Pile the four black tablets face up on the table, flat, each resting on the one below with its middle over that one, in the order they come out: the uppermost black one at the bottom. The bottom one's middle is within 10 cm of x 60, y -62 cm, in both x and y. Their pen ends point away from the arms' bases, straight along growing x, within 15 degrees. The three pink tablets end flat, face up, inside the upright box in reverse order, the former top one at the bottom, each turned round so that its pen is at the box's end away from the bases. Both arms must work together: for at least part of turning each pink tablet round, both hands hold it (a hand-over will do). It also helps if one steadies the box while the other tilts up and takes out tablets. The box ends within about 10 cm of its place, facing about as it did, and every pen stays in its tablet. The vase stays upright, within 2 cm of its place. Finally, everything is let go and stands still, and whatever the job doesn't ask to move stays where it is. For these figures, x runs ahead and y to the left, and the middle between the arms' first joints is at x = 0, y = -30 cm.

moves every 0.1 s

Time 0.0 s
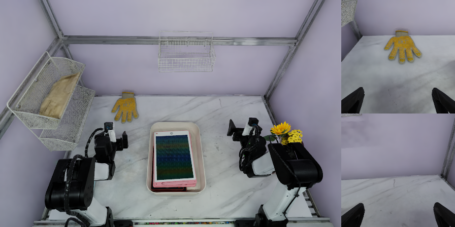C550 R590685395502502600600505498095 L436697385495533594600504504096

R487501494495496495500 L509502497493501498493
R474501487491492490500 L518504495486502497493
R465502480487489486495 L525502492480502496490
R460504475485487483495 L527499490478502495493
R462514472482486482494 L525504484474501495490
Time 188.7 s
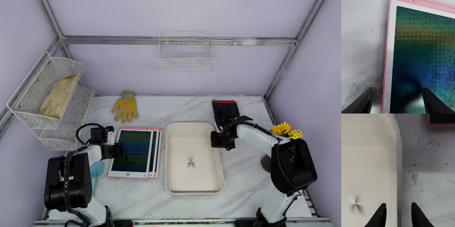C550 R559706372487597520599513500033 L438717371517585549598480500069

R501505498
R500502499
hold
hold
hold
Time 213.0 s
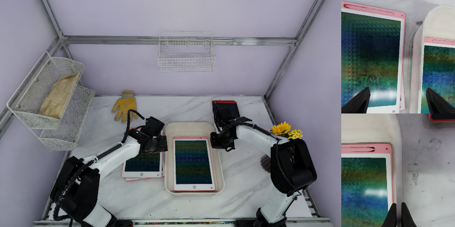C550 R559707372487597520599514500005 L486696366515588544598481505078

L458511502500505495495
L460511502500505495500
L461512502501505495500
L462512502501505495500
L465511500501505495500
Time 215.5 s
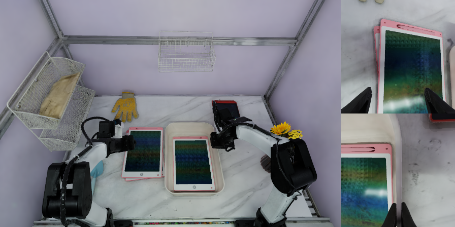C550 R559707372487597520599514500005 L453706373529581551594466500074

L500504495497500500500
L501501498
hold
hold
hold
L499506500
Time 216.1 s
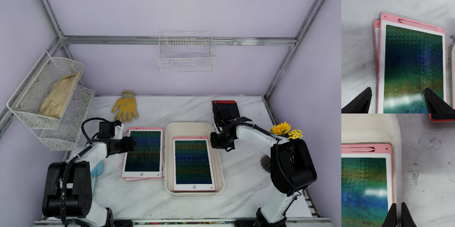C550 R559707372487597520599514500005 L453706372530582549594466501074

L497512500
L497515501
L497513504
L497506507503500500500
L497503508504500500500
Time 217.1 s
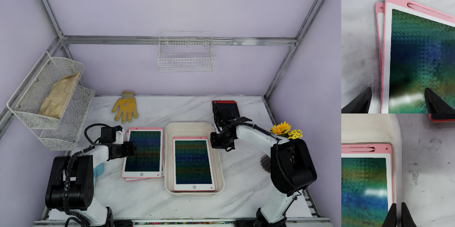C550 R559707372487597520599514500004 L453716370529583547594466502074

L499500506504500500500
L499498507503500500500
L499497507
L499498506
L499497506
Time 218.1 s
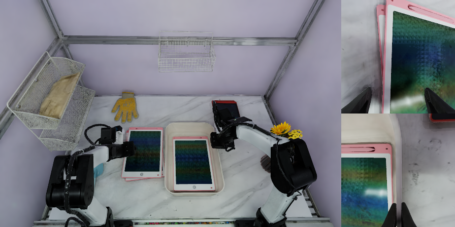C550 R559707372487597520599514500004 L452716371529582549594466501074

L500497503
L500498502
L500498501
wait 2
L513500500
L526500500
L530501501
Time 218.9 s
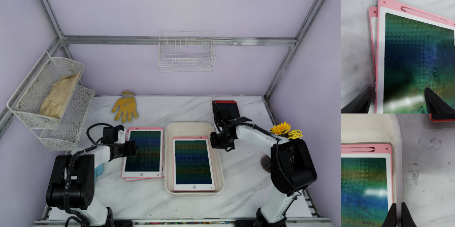C550 R559707372487597520599514500004 L457715372530581549594466499074

L529502500
R498500500 L523503499500498498500
R495500500 L521503498499500496500
R493500500 L519501497499502492500
R492500500 L522498496499504489500
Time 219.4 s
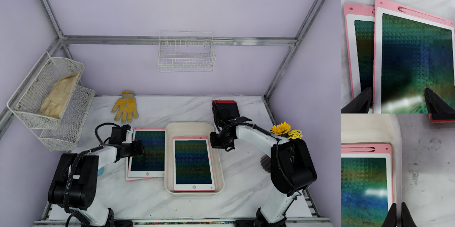C550 R559707372487597520599513500004 L462715373531581550594465499074

R492501500 L522490496500505484500
R493502500 L522481496501505479500
R493502500 L522470495501506473500
R493503500 L523459494501506469500
R494503500 L523457493501507469500
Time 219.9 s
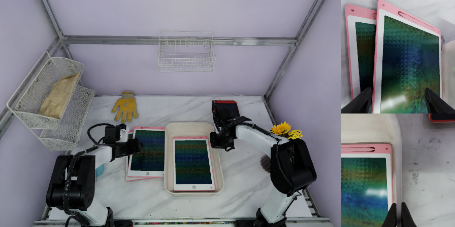C550 R559707372488597520599513500004 L462712373541576550588452501074

R495503500 L524459492501507472500
R496503501 L524465491499507474500
R498503501 L516471491498505478500
R502503502 L509473494498501478500
R504503502 L506473496498499477500
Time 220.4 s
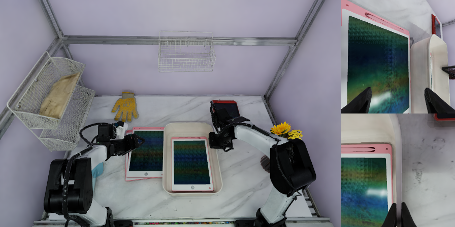C550 R557707371487597520599513500004 L467701372564560548570429497074

R506503502 L509477498499498482477
R507503502 L513483499499497488477
R507503502 L515488499500497493470
R506503501 L514491498499497495481
R505503501 L514493496499498497471
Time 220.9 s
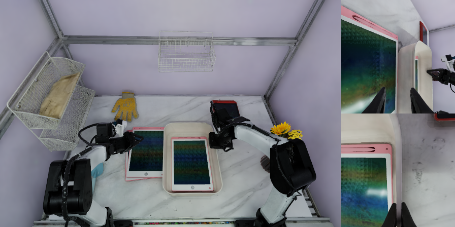C550 R557707371487597520599513500004 L470696374570551550559419500029

R505503501 L512494496499498500481
R506503501 L506498496499498501475
R507502501 L500502496500498501484
R506502500 L498503497
R504501499 L499503496
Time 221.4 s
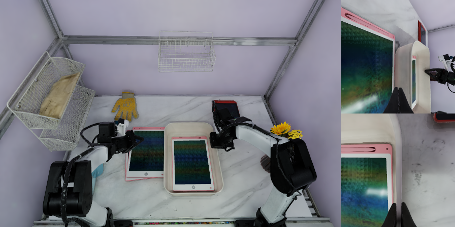C550 R558707372485597520599515501004 L472694374570550550558419500000

R503501499 L490493495
R503501499 L480482495
R503501499 L472471494
R503501499 L473460495
R503501499 L486470492500503500500
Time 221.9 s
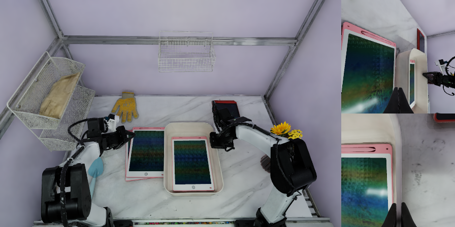C550 R558707372485597520599515501004 L462686376567550555559420501000

R503501499 L497472487498504499500
R503501499 L504474485496504498500
R503501499 L505469487496503498500
R503501499 L504473490498502499500
R503501499 L503477490
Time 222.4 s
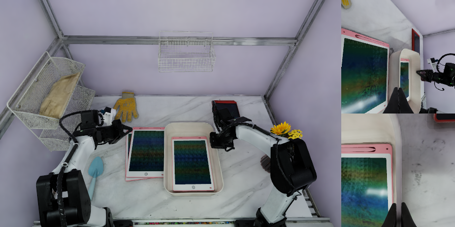C550 R558707372485597520599515501004 L461676375568551553559419500000

R503501499 L504483490497502499500
R503501499 L504482491
R502500499 L503481492
R502500499 L504484492
L504485492
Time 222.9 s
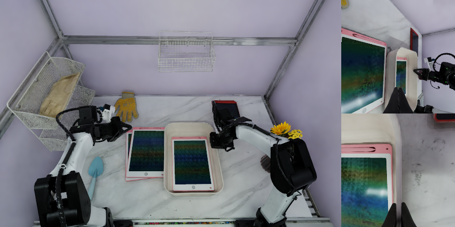C550 R558707372485597520599515501004 L461671375569552551559419502000

L504485492
L504484493
L504483493
L504486493
L504490493
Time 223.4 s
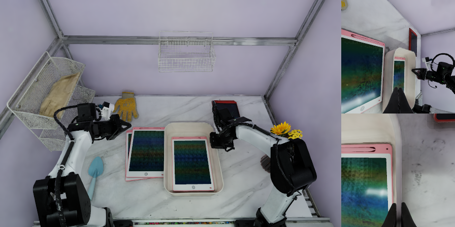C550 R558707372485597520599515501004 L461668375569552551559419502000

L504493492
L504493493
L504493493
L504493493
L503493494
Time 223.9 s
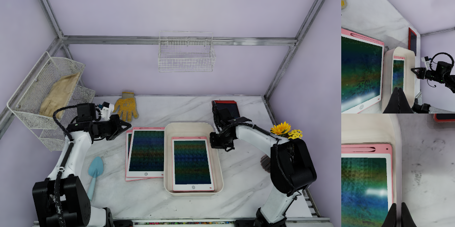C550 R558707372485597520599515501004 L461667373569552551559419502000

L502496496
L501500498
L501501500
hold
hold
L499516503500499506514
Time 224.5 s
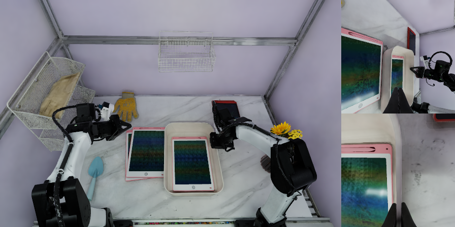C550 R558707372485597520599515501004 L462666373570551550559419502001

L499531505501499512514
L498535506500499514511
L496546506499499517515
L493551509500498520515
L493549509499497518508
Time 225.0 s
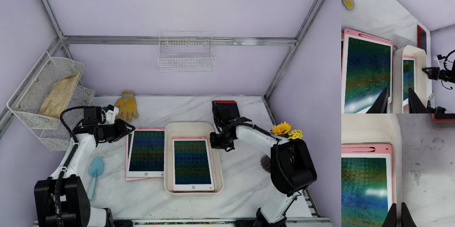C550 R558707372486597520599515500004 L462676373562561550570429500027

L492552509499497519515
L490552510500497520515
L490546509500497518508
L490550508500497520515
L489551509501497521514
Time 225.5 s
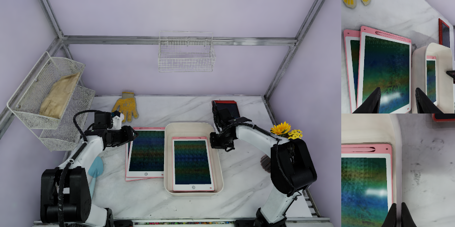C550 R558707372486597521599515500004 L462691375549572550582443500052

L490545507501498519508
L489546506500497518514
L489542507500497516514
L490541506500497515507
L491539504500498513500
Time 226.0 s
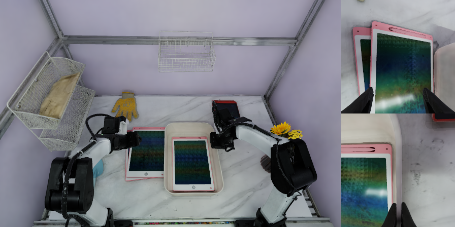C550 R558707372486597521599514500004 L461704376537579549591458500069

L491530502500498511500
L492525502500498508500
L493523501500498506500
L495523499500498505500
L496524497499498504500
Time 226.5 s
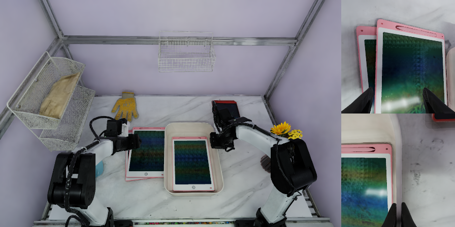C550 R558707372486597521599514500004 L460709377532580550593463499069

L496523498499498503500
L496520499499498503500
L496521498498498503500
L496521497498498503500
L496520496498498503500
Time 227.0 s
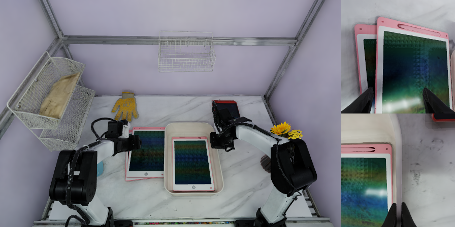C550 R558707372486597521599514500004 L460712378532580551593463499069

L496518495498498503500
L496515496498498503500
L496514496498498503500
L496515496498498503500
L496515496498498503500
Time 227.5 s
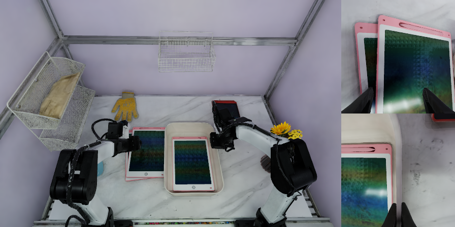C550 R558707372486597521599514500004 L459714378531580551593464499069

L496513496498498503500
L497507497
L499503499
L499503499
L500502498
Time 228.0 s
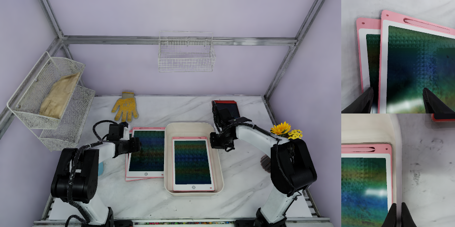C550 R558707372486597521599514500004 L459716377529581551594466500069

L500502498
L500502497
L500502498
L500502498
L500502498
L500502498
L500502498
L508501498498501499500
R499500501 L516500497499501498500
R496500501 L521500496498503496500
R494500500 L523499495498504494500
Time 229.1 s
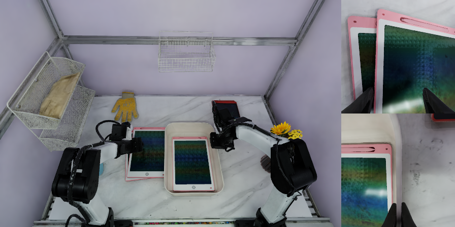C550 R558707372486597521599514500004 L462716377529581551594466500069

R492500501 L520497495498505491500
R491500501 L522496495498506488500
R491500501 L522494495499507487500
R491501501 L523493495499507486500
R491502501 L523489496500508484500
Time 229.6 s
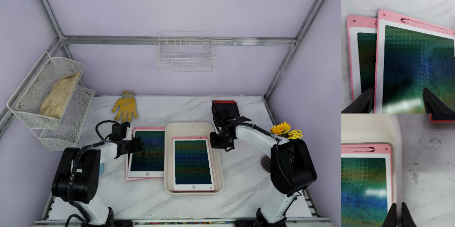C550 R559707371488597521599512500004 L462716377530580551593464501069

R491502502 L523485496500508483500
R491502502 L523481496500508482500
R491502502 L523478496501508481500
R491503502500500503497 L523478496501508482500
R492503501499500503497 L523476496501508483500
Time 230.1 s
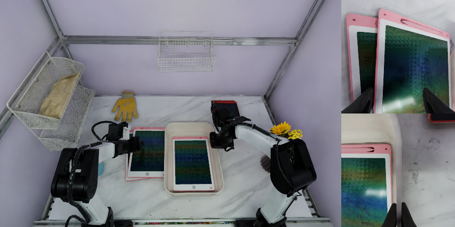C550 R558706371489597521599511500005 L461715377537578551590457502069

R492503501499500503497 L524474496501508483500
R493503500499500503497 L524471496502508482500
R493503500499500503497 L524469496502509482500
R493503500499500503497 L524469496502509483500
R493503500499500503497 L524471496503509485500
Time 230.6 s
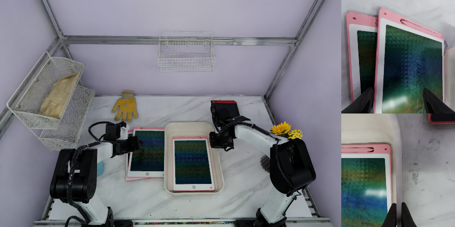C550 R558706372489597521599511500005 L461714377541576550587452502069

R493503500500500503497 L524472497503509486500
R493503499500500503497 L525473497503509487500
R493503499500500503497 L525473497503509487500
R493503499499500503497 L524474497503508487500
R493503499499500503497 L524476497502508488500
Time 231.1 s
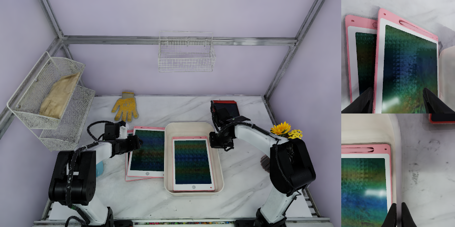C550 R558707372490597521599511500005 L462710377543574551586449501070

R493503499500500503497 L522481497502508489500
R493503499500500503497 L520488497501508490500
R493503499499500503496 L519491497501507491500
R493503499499500503496 L518491497501507491500
R493503499500500503497 L518491497501507491500
R493503499500500503496 L518491497501507491500
R493503499500500503496 L518491497501507491500
R494503499499500503496 L518491497501507491500
R493503499499500503497 L518491497501507491500
R493503499500500503496 L518491497501507491500
R493503499499500503496 L519491497501507491500
R493503499499500503496 L518491497501507491500
R494503499499500503496 L519484498501506488500
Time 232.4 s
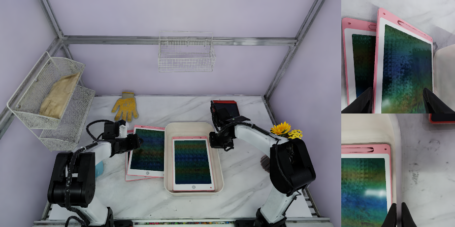C550 R558707372490597521599511500005 L462709377545574551585448501070

R496503499499500503496 L519478498501506484500
R496503499500500503496 L519470498501506477500
R496503499500500503496 L518465497501506472500
R498503499499500504496 L518466498501505470500
R499503499499500503496 L515468499501503471500
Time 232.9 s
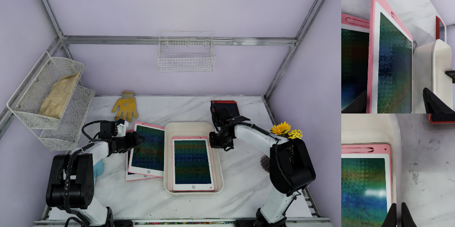C550 R558707372490597521599511500005 L468701375563561547569428501070

R500503499499500503496 L507477505502499480482
R501503499499500503496 L502484509504497488482
R501503499499500503496 L500490511505495495471
R502503499499500503496 L498495511505494499481
R502502499499500503496 L498495511505494502471
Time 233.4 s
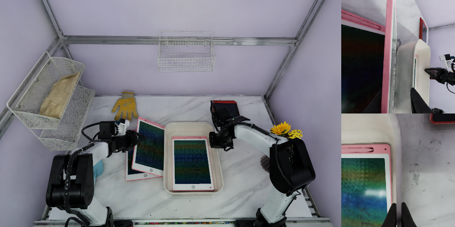C550 R558707372489597521599511500005 L473697375573551545556417504030

R502502499 L498495510506495504481
R503502498 L493497510506495505475
R503501498 L487502511506495505484
R502500498 L487501511506495503492
R500499497 L491494511505497500494
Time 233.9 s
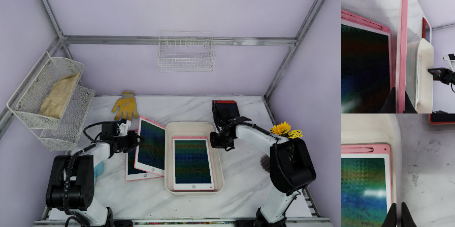C550 R559707372487597521599513500005 L473698375570554546560420503006

R501499497 L481484511505496499494
R501500497 L471473511505496499494
R501500497 L474473510504496499495
R501499497 L471461510504497498495
R501499497 L473455508506499498495
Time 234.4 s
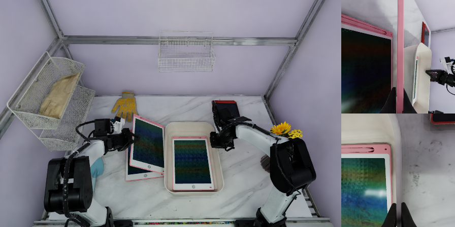C550 R559707372486597521599514500005 L467693375570554547558419506005

R501499498 L476463507507500500495
R501499498 L480461506507499501495
R501499498 L487461505506500502495
R501499498 L489459506506500503495
R501499498 L489466507507499503495
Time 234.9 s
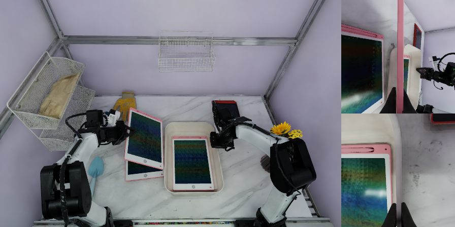C550 R559707372486597521599514500005 L464680376571552546557418505005

L489471506507499503495
L489476505506498503495
L489475507506498503495
L488473509508498503495
L488474510509498504495
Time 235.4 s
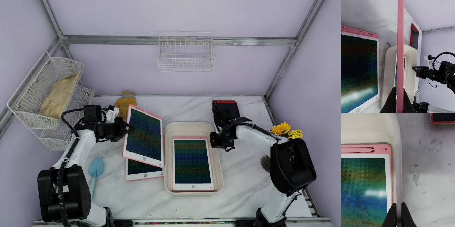C550 R559707372486597521599514500004 L464674375572553545556418507006

L489477509509498504495
L489478509508498504495
L489478509508498504495
L488478510509498504495
L488481510509498504495
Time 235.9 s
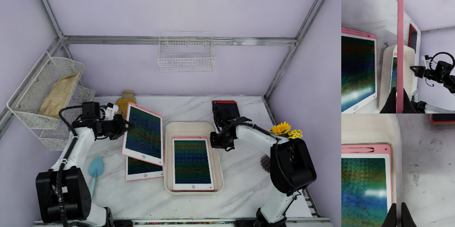C550 R559707372486597521599514500004 L464670375572553545556418507006

L488485509509498504495
L489486510509498504495
L489486510509498504495
L488486511510498504495
L488486511510498504495
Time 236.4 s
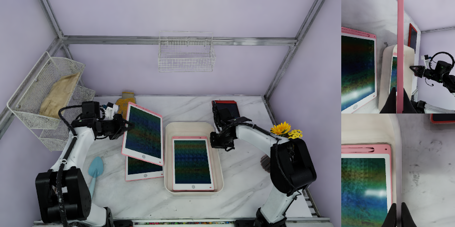C550 R559707372486597521599514500004 L464669375572553545556418507006

L489487510509498503495
L491491509507498503495
L494495506505499502495
L498499504503499502495
L498501502
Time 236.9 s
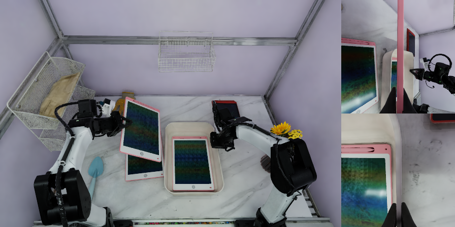C550 R559707372486597521599514500004 L462666377570551550558419501006

L499502501
L499503500
L499504499
L500504499
L500503499
